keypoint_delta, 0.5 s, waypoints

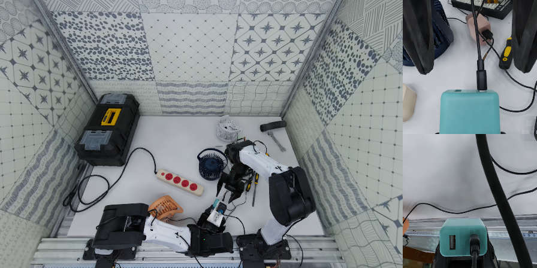R 97 770 274, -37 80 -47, 89 16 -43, 50. L 66 818 235, 31 47 83, 88 18 -44, 40. Camera 884, 0 78 62, 100 0 0

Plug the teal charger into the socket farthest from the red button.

R495520499496495500486496501 L500500500464493517535508482
